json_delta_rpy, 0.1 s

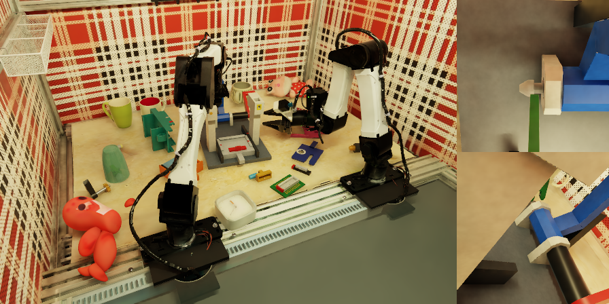R 350 -120 86, 61 78 -15, 68 -42 60, 34. L 459 48 103, 26 -5 -97, -16 -99 1, 5. Camera -517 394 640, 75 -32 -58, -39 -92 0

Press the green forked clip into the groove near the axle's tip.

{"right": {"grip": 0.37}, "left": {"grip": 0.00}}
